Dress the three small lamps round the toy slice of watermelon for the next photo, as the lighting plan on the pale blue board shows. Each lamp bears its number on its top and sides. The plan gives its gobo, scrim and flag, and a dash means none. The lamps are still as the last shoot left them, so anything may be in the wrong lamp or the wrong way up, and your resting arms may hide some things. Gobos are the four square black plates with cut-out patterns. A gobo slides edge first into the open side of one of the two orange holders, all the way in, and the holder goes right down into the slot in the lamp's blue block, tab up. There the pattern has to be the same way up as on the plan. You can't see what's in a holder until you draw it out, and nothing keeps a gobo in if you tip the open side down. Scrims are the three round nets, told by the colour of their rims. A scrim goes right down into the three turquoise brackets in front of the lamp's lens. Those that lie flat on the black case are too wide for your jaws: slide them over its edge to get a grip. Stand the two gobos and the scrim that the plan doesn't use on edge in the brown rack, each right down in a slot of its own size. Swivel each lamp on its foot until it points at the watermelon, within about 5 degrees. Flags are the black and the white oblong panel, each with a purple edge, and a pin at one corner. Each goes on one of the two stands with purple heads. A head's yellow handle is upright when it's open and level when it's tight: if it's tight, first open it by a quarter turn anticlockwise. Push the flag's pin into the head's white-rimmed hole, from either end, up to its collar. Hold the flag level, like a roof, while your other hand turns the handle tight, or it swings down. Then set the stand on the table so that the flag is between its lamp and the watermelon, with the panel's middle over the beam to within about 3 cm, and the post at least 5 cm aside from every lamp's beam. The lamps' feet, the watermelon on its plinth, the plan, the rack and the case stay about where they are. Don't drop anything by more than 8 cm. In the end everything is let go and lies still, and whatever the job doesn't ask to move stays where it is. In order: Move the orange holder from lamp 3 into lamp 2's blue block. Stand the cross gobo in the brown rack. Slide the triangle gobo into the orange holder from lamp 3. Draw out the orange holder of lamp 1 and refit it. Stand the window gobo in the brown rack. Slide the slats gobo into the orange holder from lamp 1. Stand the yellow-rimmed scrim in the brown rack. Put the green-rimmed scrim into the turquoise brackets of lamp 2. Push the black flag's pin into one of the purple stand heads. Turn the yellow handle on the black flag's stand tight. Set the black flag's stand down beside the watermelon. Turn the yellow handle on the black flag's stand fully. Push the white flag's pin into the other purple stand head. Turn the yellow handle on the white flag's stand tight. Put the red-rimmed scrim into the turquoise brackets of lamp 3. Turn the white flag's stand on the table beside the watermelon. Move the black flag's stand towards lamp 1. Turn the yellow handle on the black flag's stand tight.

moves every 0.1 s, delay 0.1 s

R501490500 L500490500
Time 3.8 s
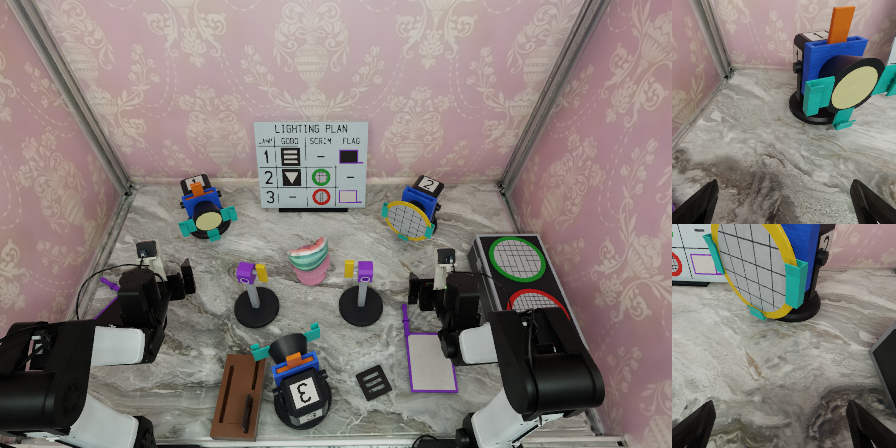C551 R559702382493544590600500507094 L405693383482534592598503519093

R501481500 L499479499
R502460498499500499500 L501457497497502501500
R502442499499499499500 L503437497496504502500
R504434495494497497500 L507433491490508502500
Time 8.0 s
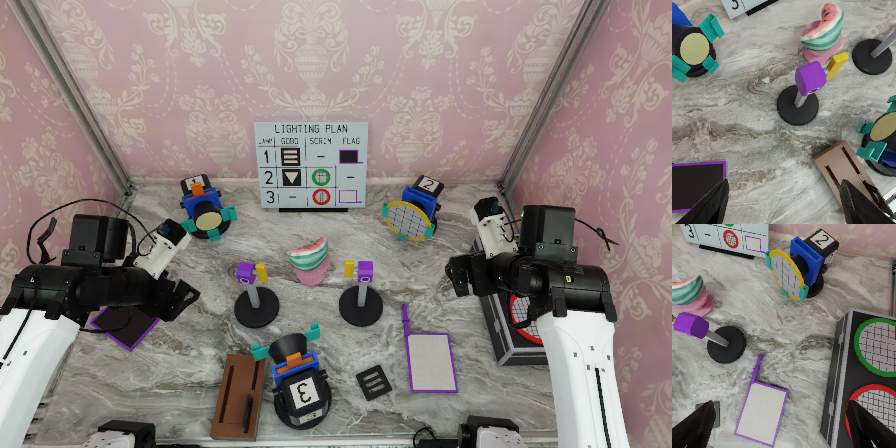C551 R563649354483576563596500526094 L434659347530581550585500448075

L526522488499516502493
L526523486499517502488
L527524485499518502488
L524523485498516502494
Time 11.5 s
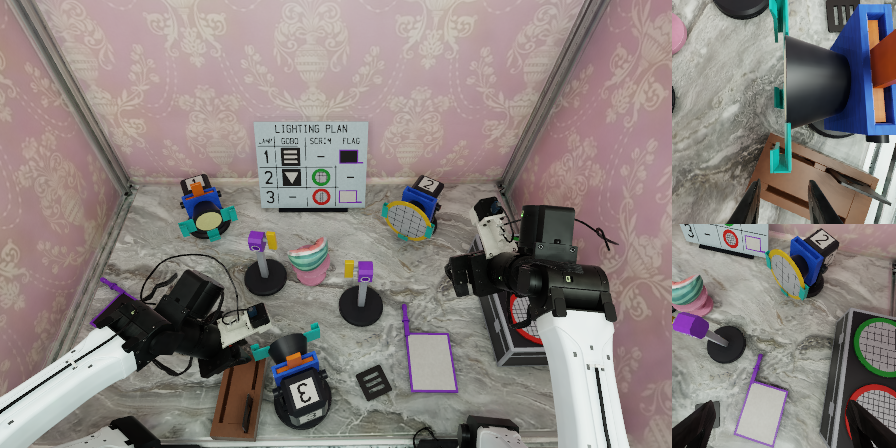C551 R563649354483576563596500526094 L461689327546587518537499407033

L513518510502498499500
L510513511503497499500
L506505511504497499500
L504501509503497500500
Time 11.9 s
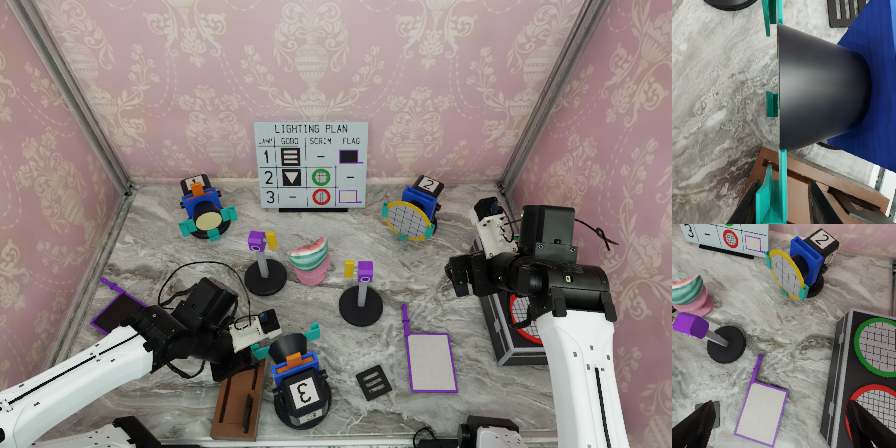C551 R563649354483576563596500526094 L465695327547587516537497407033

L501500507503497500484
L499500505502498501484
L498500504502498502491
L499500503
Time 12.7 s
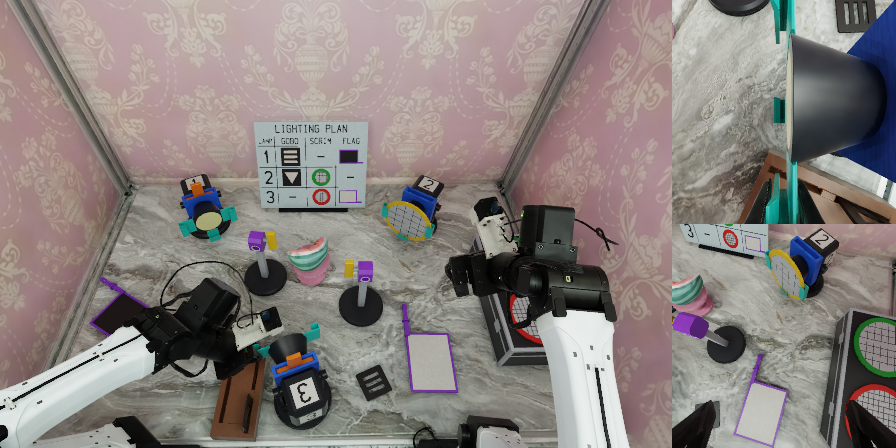C551 R563649354483576563596500526094 L465696329546587519539499408017

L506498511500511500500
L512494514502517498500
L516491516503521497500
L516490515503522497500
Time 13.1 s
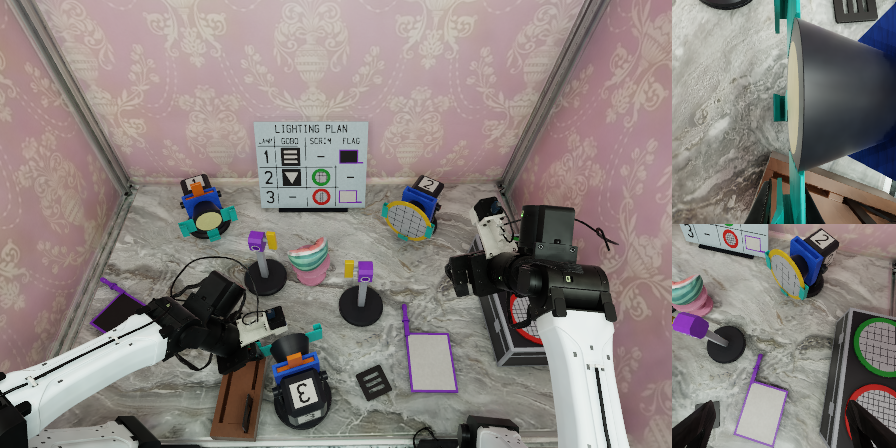C551 R563649354483576563596500526094 L466698331545588512531497405017

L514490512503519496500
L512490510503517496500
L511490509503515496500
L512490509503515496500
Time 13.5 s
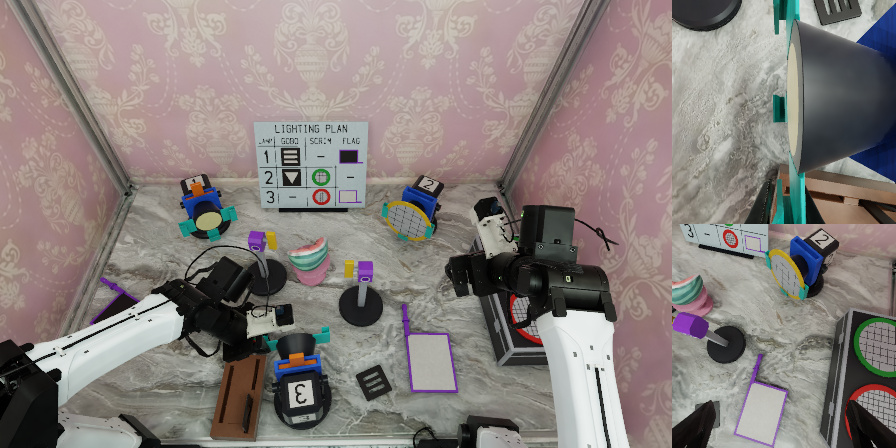C551 R563649354483576563596500526094 L469698334546588505515497401017

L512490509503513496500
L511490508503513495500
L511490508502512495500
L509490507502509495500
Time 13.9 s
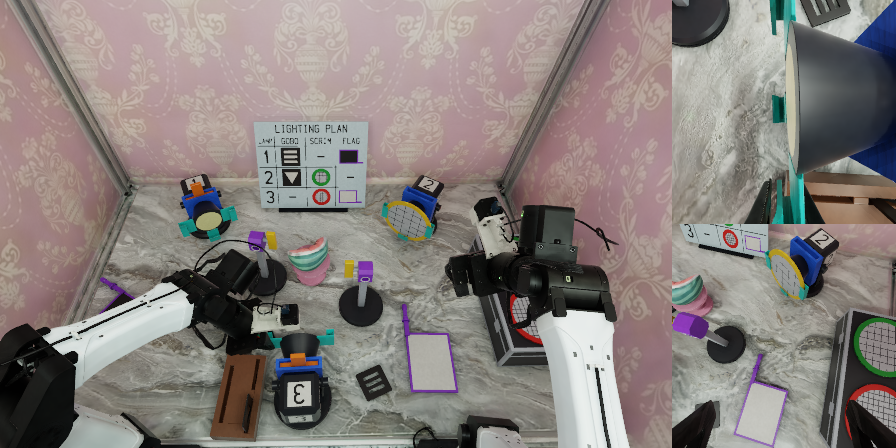C551 R563649354483576563596500526094 L471698335547588500504498400017

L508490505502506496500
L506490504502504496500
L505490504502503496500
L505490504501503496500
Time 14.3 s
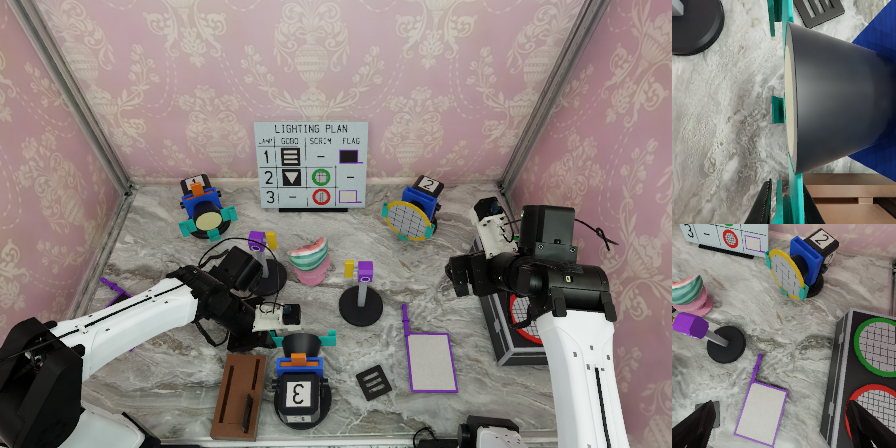C551 R563649354483576563596500526094 L472698336547588498500498400017

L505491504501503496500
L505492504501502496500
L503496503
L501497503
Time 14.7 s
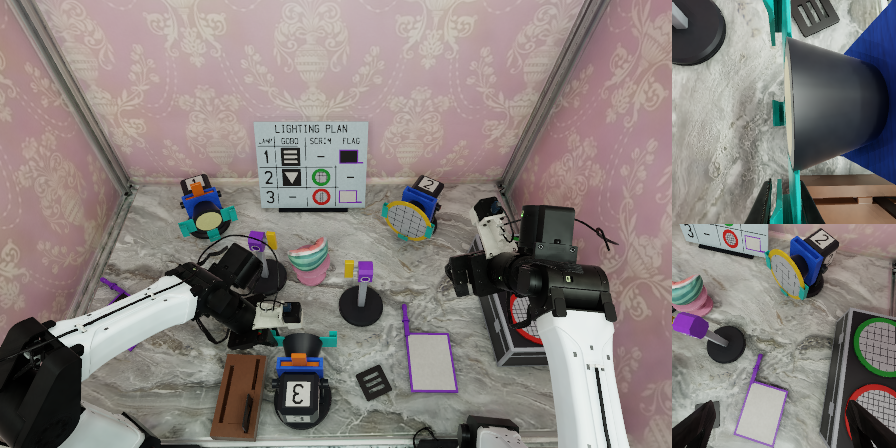C551 R563649354483576563596500526094 L473696336549587497497499400017

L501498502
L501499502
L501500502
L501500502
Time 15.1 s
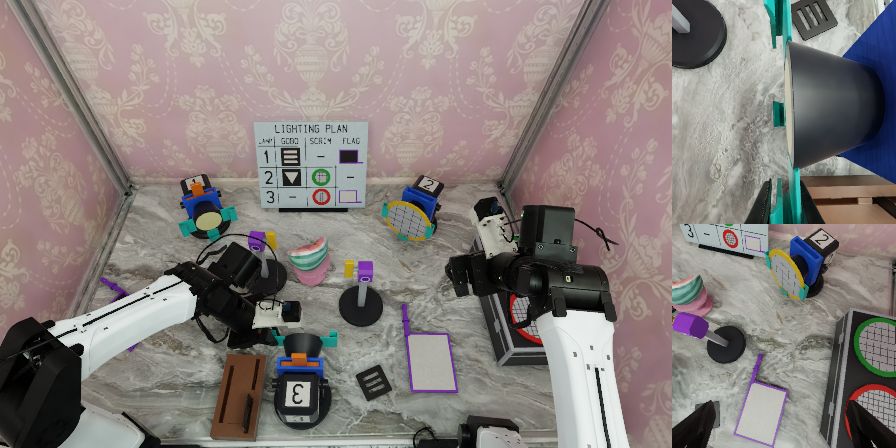C551 R563649354483576563596500526094 L473696336550586497497499400017

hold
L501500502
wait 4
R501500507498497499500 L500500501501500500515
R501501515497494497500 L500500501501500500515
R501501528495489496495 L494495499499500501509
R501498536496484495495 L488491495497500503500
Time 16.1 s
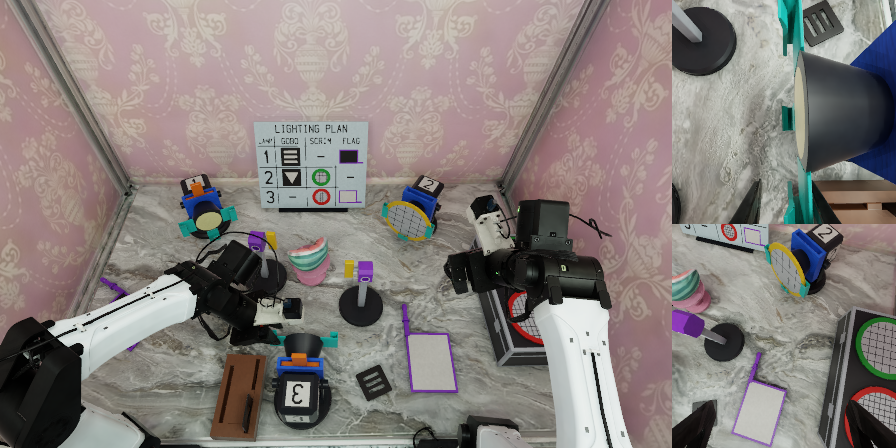C551 R564652357482579559596500529093 L474695338552585500497502400031

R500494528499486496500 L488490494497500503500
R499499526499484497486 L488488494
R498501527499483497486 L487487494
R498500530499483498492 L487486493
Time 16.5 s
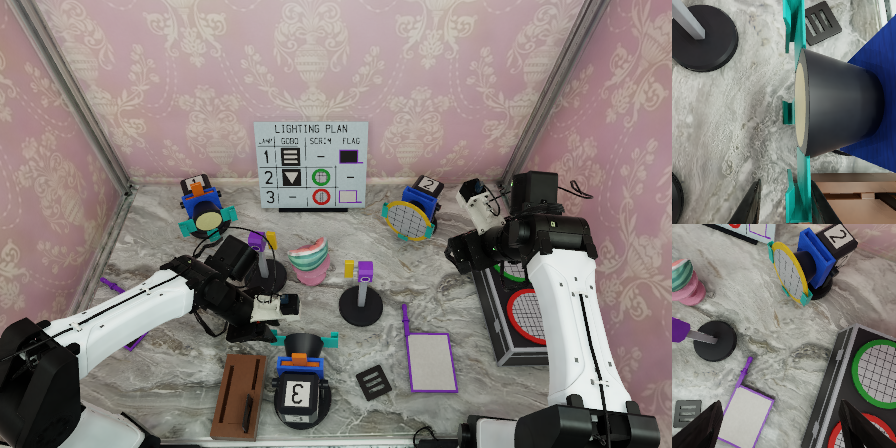C551 R564654368479583552591497541080 L473692339551586499498500400032

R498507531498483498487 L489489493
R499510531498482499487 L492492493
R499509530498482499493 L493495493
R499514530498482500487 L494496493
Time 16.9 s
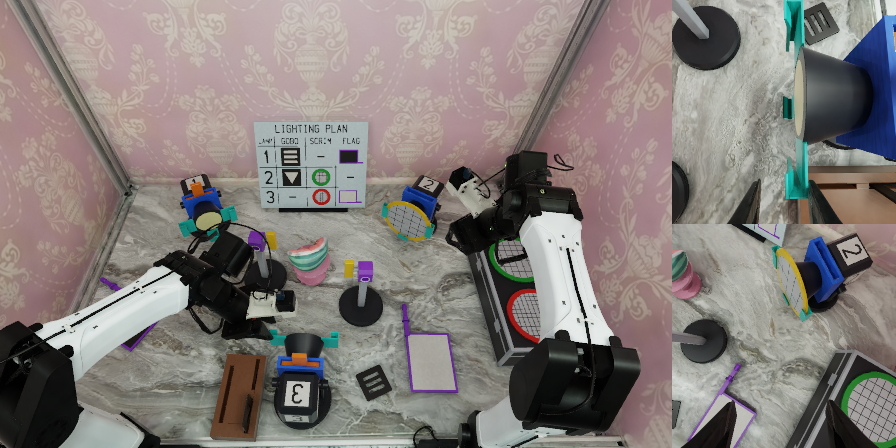C551 R565658380475585546584496554064 L471690339551586499498500400032

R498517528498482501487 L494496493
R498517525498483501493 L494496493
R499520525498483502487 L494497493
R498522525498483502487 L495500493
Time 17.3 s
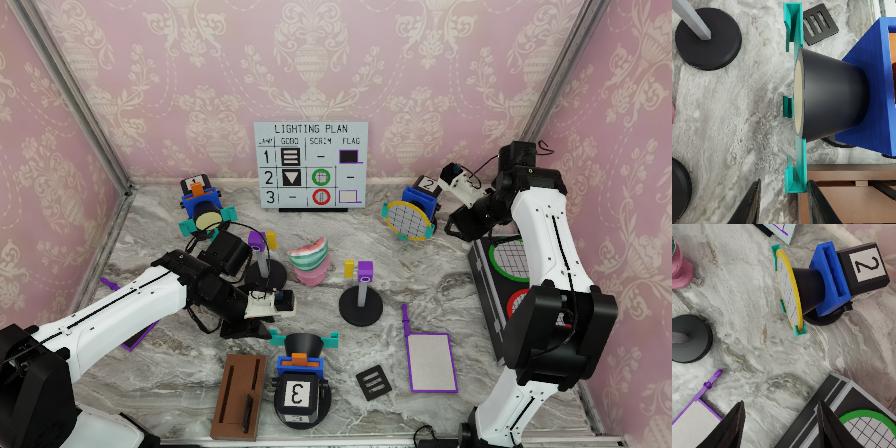C551 R566666391470587539575496566048 L470689339551586499498500400032

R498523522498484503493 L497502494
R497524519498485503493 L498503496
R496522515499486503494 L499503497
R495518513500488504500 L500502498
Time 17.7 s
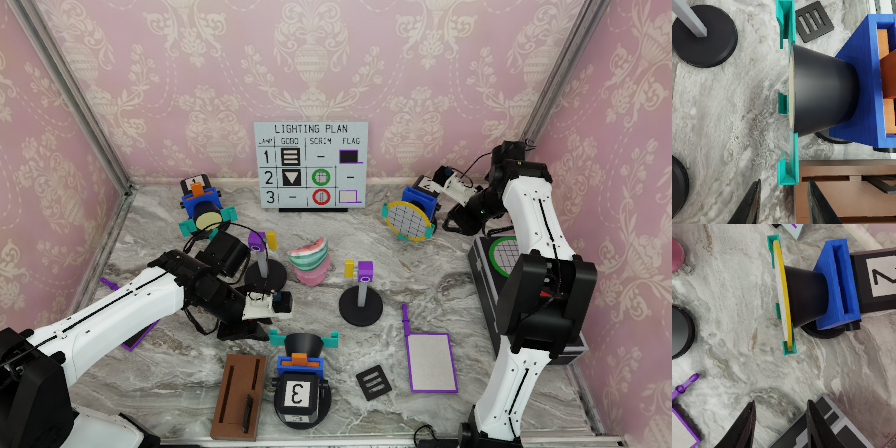C551 R567676400465588532565498576034 L470688338550587498497500400032

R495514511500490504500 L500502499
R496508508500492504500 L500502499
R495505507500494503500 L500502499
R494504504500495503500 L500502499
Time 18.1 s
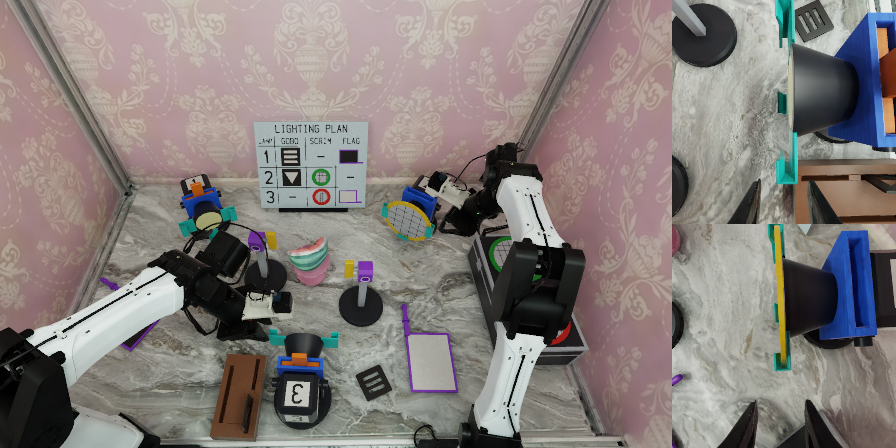C551 R566683403462588528558499581033 L469689337550587498497499400032

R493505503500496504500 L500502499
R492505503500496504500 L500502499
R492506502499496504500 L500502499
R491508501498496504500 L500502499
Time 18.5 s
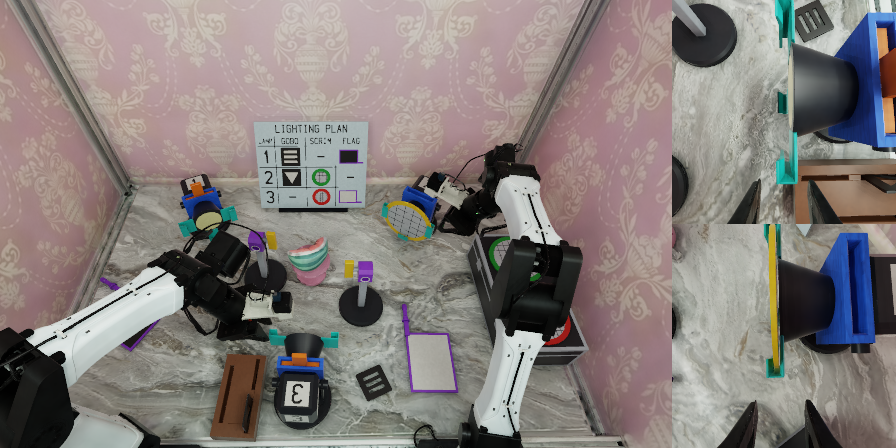C551 R566685405461588529557498582033 L469689337550587498497499400032

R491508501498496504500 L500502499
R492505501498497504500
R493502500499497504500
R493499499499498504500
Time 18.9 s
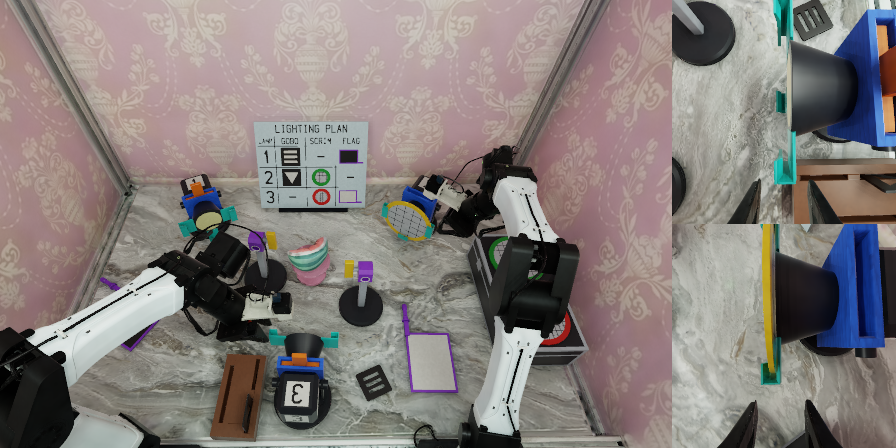C551 R566687406461588528556498583033 L469689337550587498497499400032

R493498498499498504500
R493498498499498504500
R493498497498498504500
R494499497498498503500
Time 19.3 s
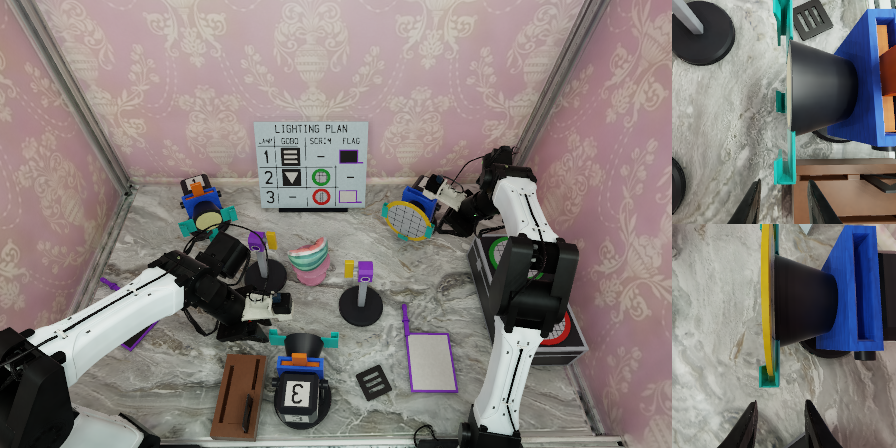C551 R566687407460587528555498583033 L469689337550587498497499400032

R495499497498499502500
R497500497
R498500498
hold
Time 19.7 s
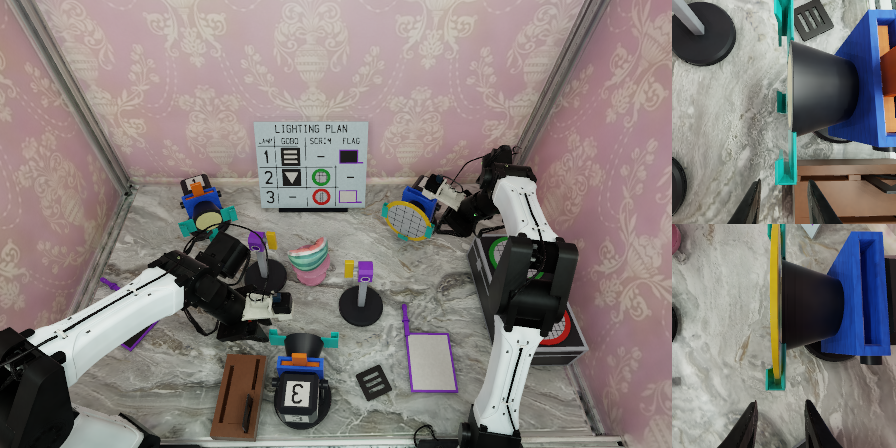C551 R565687406458587527554501584033 L469689337550587498497499400032

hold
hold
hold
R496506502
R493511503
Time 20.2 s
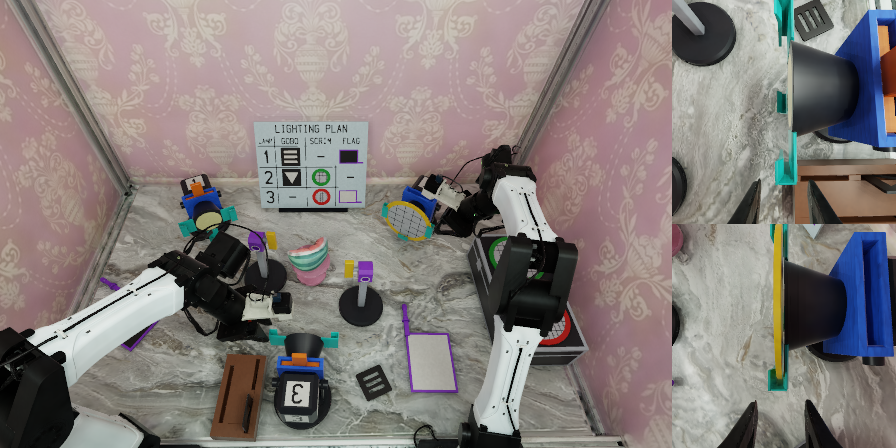C551 R565687406457587526554501584033 L469689337550587498497499400032

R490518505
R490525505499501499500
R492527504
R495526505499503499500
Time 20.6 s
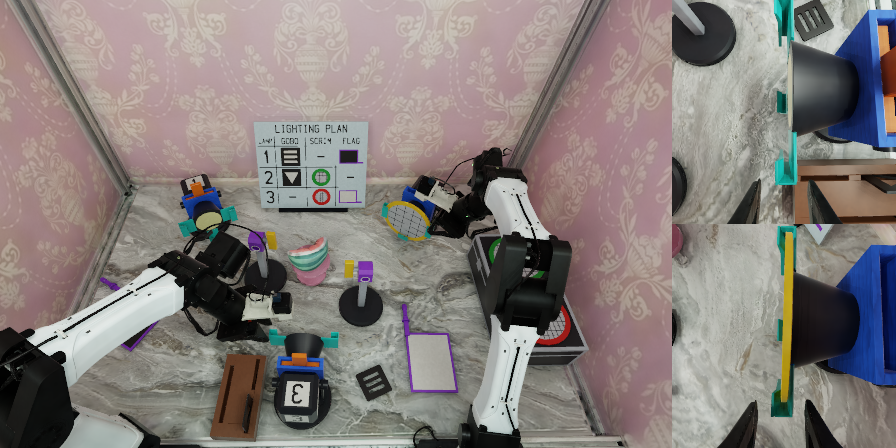C551 R561690407457586526552500585033 L469689337550587498497499400032

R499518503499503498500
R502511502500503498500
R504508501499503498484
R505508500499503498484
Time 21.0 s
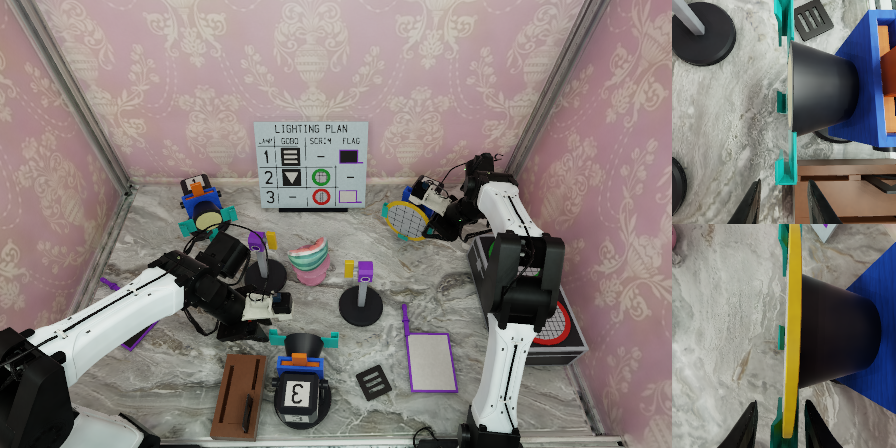C551 R559694408456586526552500585029 L469689337550587498497499400032

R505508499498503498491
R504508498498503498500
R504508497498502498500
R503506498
